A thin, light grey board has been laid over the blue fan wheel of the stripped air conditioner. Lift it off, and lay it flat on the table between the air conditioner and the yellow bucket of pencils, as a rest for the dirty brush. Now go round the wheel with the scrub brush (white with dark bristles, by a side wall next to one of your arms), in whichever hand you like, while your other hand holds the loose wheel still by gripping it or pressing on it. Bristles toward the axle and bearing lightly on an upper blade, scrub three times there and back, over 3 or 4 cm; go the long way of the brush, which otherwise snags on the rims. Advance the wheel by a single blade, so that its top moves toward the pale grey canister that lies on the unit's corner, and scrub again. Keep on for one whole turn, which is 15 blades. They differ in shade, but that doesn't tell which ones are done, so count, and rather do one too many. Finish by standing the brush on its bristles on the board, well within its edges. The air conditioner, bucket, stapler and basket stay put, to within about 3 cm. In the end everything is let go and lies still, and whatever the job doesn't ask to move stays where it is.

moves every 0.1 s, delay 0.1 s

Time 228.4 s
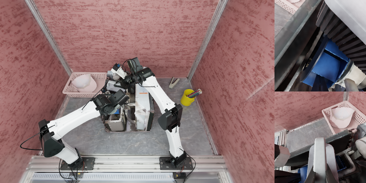C552 R464647378417554512528523593015 L463668357490576564585473545000

R520504490497501497490 L498506509501497501500
R499505496497500497490 L498506509501497501500
R480505501498499498490 L497506509501497501500
R471505504 L498506509501497501500
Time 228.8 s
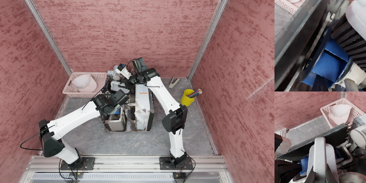C552 R469646377418555513530524592015 L463668357490576564585473545000

R488505498 L498506509501497501500
R510503494 L498506509501497501500
R527502489497501498490 L497506509501497501500
R535502485497500498490 L498506509501497501500
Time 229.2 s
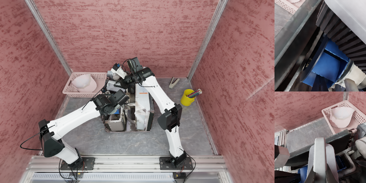C552 R464647377417555512529523593015 L463668357490576564585473545000

R519504490497500498490 L498506509501497501500
R498505496 L498506509501497501500
R480505500 L498506509501497501500
R471505503 L498506509501497501500
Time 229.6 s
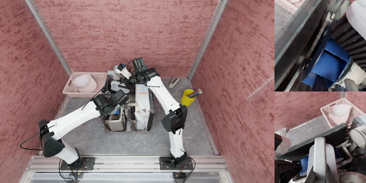C552 R469646377418556512530524592015 L463668357490576564585473545000

R488504499 L498506509501497501500
R509502494 L497506509501497501500
R526502490498501498490 L497506509501497501500
R534502486497501498490 L498506509501497501500
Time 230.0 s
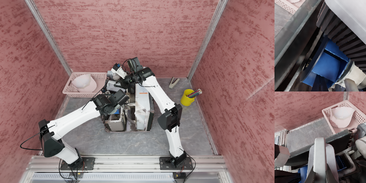C552 R464647378417555511528523593015 L463668357490576564585473545000

R529491489497501497490 L497506509501497501500
R518479494498500498490 L498506509501497501500
R507480495 L498503507501497500500
R503491495 L498499506502498499500
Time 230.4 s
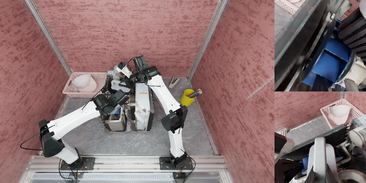C552 R471641377418555513531523592015 L463668357490576564585473545000

R504508493495498497490 L499497504503498498500
R503511495495498497490 L499495503503498498500
R502507497497498499490 L499495503503498498500
R502504498 L499495503503498498500
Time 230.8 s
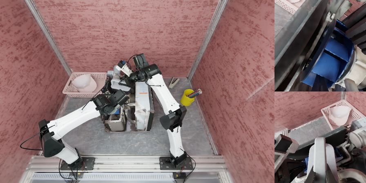C552 R471641376418557512530524592015 L463668357490576564585473545000

R502501498 L499495503503498498500
R502501498 L499495503503499498500
L499495503503498498500
R500498498 L499495503503498498500
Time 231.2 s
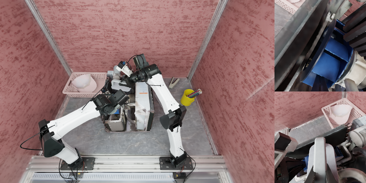C552 R472642376418557511529525592015 L463668358490576564585473545000

R500497498 L499495503503499498500
R500497499 L499496502502499498500
R500497499 L498497501
R500497499 L498499499
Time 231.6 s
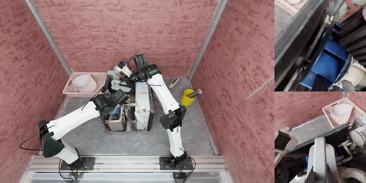C552 R472642375418557510529526592015 L463667359491575566584470545000

R501497500 L498500498
R501497500 L498500497
R500497500 L498500497
R500497500 L498500497
R500497500 L498500497
R500497500 L498500498
R500497500 L498500498
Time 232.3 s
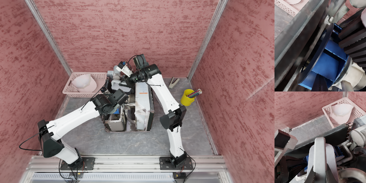C552 R472642375418557510529526592015 L463667359491575566584469546000

R500498500
hold
hold
hold
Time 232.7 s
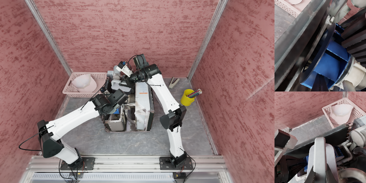C552 R472642375418557510529526592015 L462667358491575566584470546000

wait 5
L501498498501501499500
R499499500 L501495495
L502492492502502498500
L503490490502503497500
L502491489502503498500
L503493487502504498500
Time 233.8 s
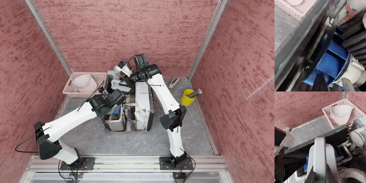C552 R472641375418556510529525592015 L461664357493574567583467545000

L504504482500505501500
L504514479498506503500
L505526479495507507500
L504533480494506509500
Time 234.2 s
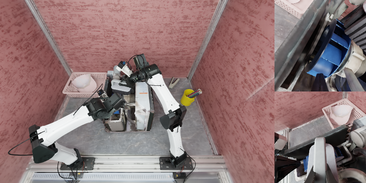C552 R472641375418556510529525592015 L461666351495574567586469541000

L504527491495503508500
L504519501496501506500
L505512509498498504500
L506510511498498503500
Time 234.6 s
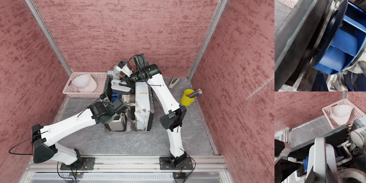C552 R472641375418556510529525592015 L461673348492577563589477540000

L505502514500497501500
L504494515501497498500
L505488516503497496500
L505485516503497496500
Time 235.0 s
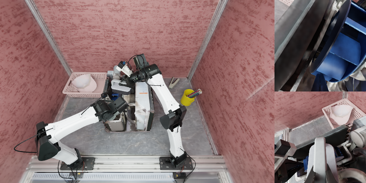C552 R472641375418556510529525592015 L461673351490577562588478542000

L506485517503497496500
L506485518504496496500
L505493517502496498500
L504499516501497500500
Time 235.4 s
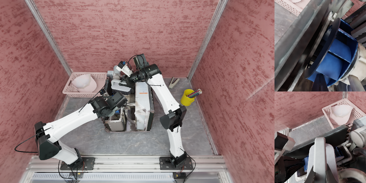C552 R472641375418556510529525592015 L461668355491575565585471545000

L504506514499497501500
L503509512499498502500
L504510509499498503500
L504510507499499502500
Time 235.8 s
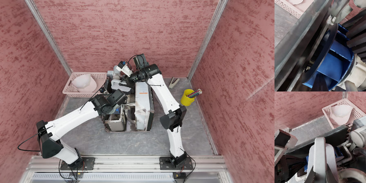C552 R472641375418556510529525592015 L461668358490575565584471547000

L504508507
L504509507
L504508507
L504508507
L504508507
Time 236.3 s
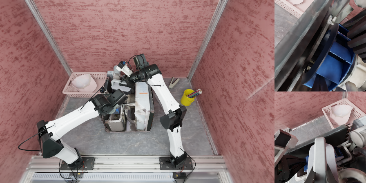C552 R472641375418556510529525592015 L461668358490575565584471547000

L504508506
L504509506
L504509506
L504509506
L504509506
L504509506
R500507499 L504509506
R500514498 L504509506
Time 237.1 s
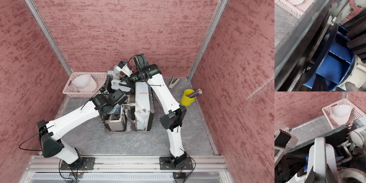C552 R472641376418556510529525592015 L461668358489575565584472547000

R501518497 L504509506
R501513498 L504509506
R490506501 L504509506
R480506505 L504509506
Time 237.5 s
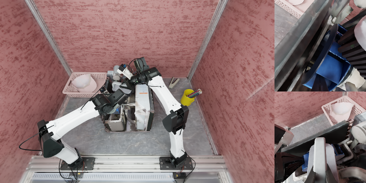C552 R472646375418556511529525592015 L461667358489575565584472547000

R471506508 L504509506
R466508511 L504509506
R485510506 L504509506
R507510500497501497490 L504509506
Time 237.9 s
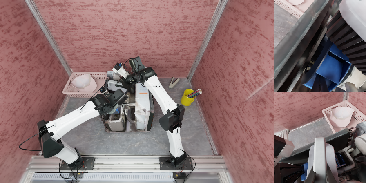C552 R465645376417555511528523593015 L461667358489575565584472547000

R524509494497501497490 L504509506
R532503490 L504509506
R517504494 L504509505
R495506499 L504509506
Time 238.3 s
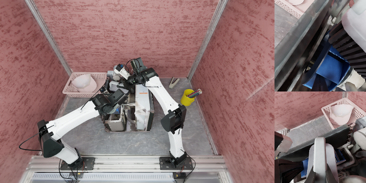C552 R469646376418556512530525592015 L461667358489575565584472547000

R477507504 L504509506
R468510507 L504509505
R486513502497499498490 L504509505
R507514497496500497490 L504509505
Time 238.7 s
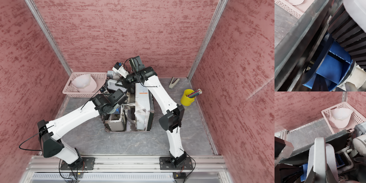C552 R463644377417555512528522593015 L461667358489575565584472547000

R524511492496501497490 L504509505
R532503490 L504509505
R516504494 L504509505
R495505500 L504509505
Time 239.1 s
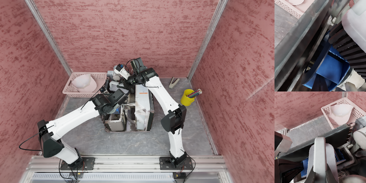C552 R469646376418556512531524592015 L461667358489575565584472547000

R477507504 L504509505
R469509507 L504509505
R486513502497498498490 L504509505
R507513497496500497490 L504509505
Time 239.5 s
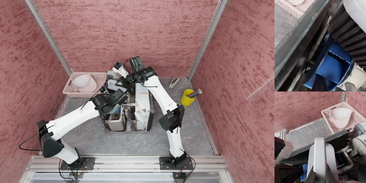C552 R464644377417555513529522593015 L461667358489575565584472547000

R524511492496500497490 L504509505
R532505490 L504509505
R526491492 L504509505
R515480496 L504509505
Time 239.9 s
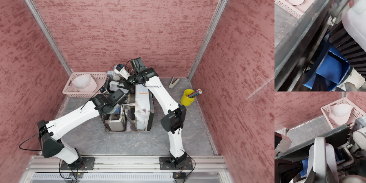C552 R469646376419557512531524592015 L461667358489575565584472547000

R504482497 L504506504
R500495496497497500490 L505503502500500500500
R501516495493497497490 L505500501501501499500
R500522498492498497490 L505498499
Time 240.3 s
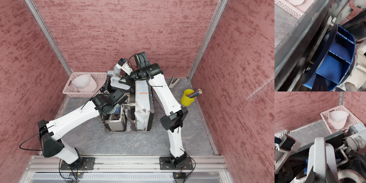C552 R472637375418555515531521593015 L461667359489575565584472547000

R499518500494498498490 L505498499
R499516501496498499490 L505498499
R499514501496498499490 L505499499
R500510501498498499490 L505498499
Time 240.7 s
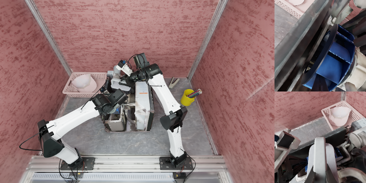C552 R472640375418556512530524592015 L461667359489575565584472547000

R500502501 L505499499
R500497500 L504499500
R500494499 L503499501
R500494499 L503499501
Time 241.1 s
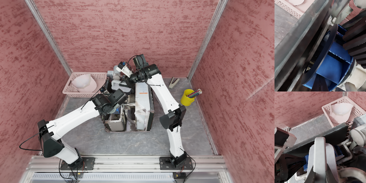C552 R472643375419558510529525592015 L461667359489575565584472547000

R500495500 L503499501
R500497500 L502499500
hold
hold
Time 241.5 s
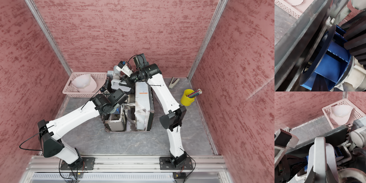C552 R472641375418557510529524593015 L462667359490574566583470547000

hold
L499501498
L499501498
L498501498
L498500499
L498500499
L498500499
L499498497500501499500
R499502501501501499490 L499495495
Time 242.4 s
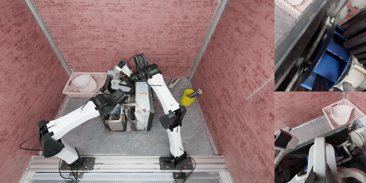C552 R472641375418557510529524593015 L462667359490575566583470547000

R499502501 L499492492501502497500
L499489489502503497500
R500498501 L498487486503504496500
R500497501 L498487485503504496500
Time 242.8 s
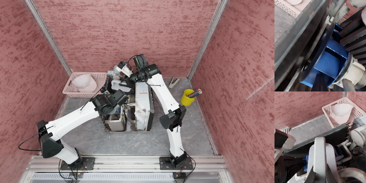C552 R472642375419557510529525592015 L463666357491574566584470545000

R500497500 L498497482501505498500
R500497499 L499507479499506501500
R501497499 L499520479496506505500
R501496498 L500528481495506507500
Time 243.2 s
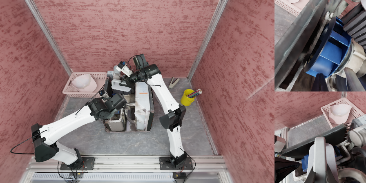C552 R472642376419558511530524592015 L462667351494575566586470541000

R501496498 L499522492496502505500
R501496498 L499515501497500504500
R501496498 L500507509498498501500
R501496498 L500506512499497501500
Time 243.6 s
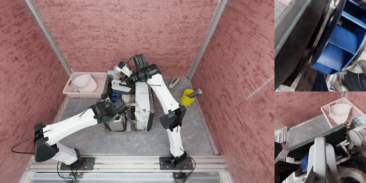C552 R472643376419558511530524592015 L462674348491577563589478539000

R500496498 L501498513500497499500
R500496498 L501491515502496497500
R500497499 L500484516503496495500
L499481516504496494500
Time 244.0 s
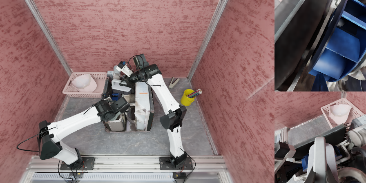C552 R472642376419557512530523593015 L463674351489578562588479542000

L499481517504496494500
L499481518504495494500
L499487518503496496500
L499493517502496498500
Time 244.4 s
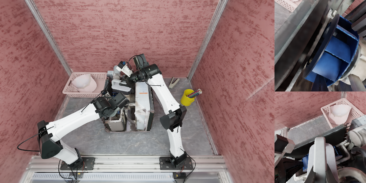C552 R472642376419557512530523593015 L463669356491576564585473544000

L498501513500497500500
L498506511499497501500
L497507509
L497506509
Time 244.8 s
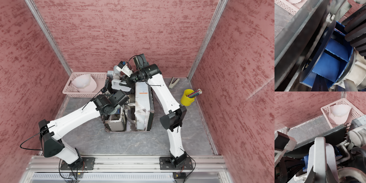C552 R472642376419557512530523593015 L463668358490576565584472546000

L498507508
L497507508
L497507508
L497507508
L498507508
L498507508
L498507508
L498507508
L498507508
L498507508
L498507508
R500508499 L498507508
R500515498 L498507508
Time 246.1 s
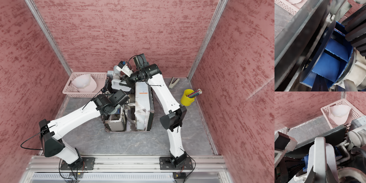C552 R472641376419557512530523593015 L463668358490576564585473546000

R500519497 L498507508
R499515497 L498507508
R488507502503499501490 L498507508
R478506505 L498507508
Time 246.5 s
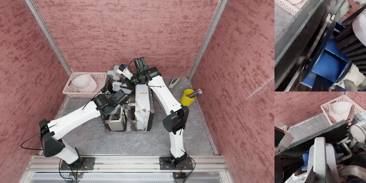C552 R473646375419558512530524592015 L463668358490576564584473546000

R470507509 L498507508
R468510513 L498507508
R489515510498502498490 L498507508
R510516504497502497490 L498507508
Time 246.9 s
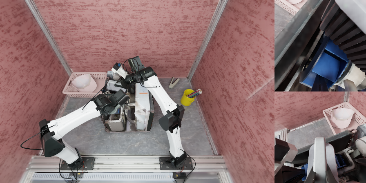C552 R463644376417555512527521594015 L463668358490576564584473546000

R526514498497502497490 L498507508
R533504495 L498507508
R517505498 L498507507
R496506504 L498507508
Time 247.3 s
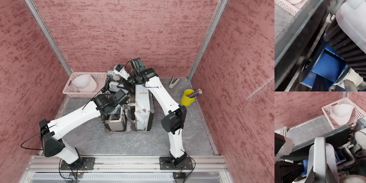C552 R469646375418557512530523593015 L463668358490576564584473546000

R478508508 L498507508
R470511510 L498507507
R487515506497500498490 L498507507
R508517501495501496490 L498507508
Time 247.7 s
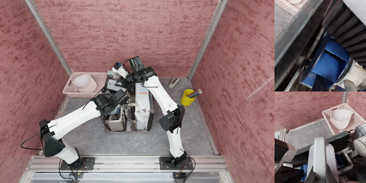C552 R463644376417554512527520594015 L463668358490576564584473546000

R526515497496502496490 L498507508
R534509494497502497490 L498507507
R519505497 L498507507
R498507502 L498507508
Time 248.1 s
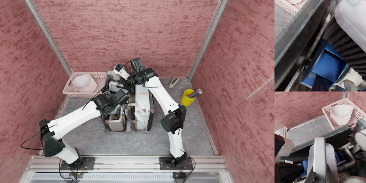C552 R470645375419557513530523592015 L463668358490576564584473546000

R479510508 L498507508
R470512510 L498507507
R487516506497500498490 L498507507
R509517501496501497490 L498507507
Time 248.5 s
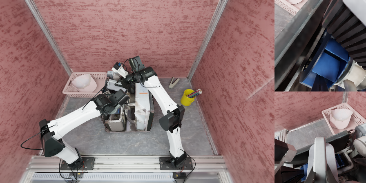C552 R464643376417554513528520594015 L463668358490576564584473546000

R526515497496501497490 L498507507
R534503495 L498507508
R527492497 L498507507
R515481500 L498507507
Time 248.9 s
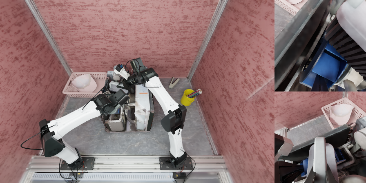C552 R469646375419557512530523592015 L463668358490576564584473546000

R505483500 L498504506500499500500
R502498500498498499490 L498501504501499499500
R502520499493498496490 L499498503502499498500
R502525502493499496490 L499496501502500498500
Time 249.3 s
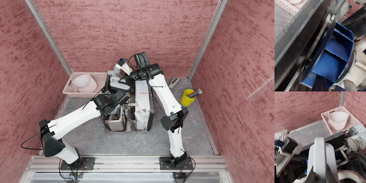C552 R472636375417554515530520593015 L463668358490576564584473546000

R500522503495499497490 L499496501502500498500
R500518504496499497490 L499497501
R500514504498499498490 L499496501502500498500
R500508503 L499497501502500498500
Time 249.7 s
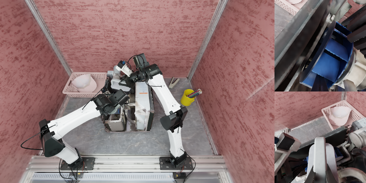C552 R472640375419557512530523593015 L463668358490576564584473546000

R501502502 L499497501502500498500
L499497501502500498500
L499496501
L499497501
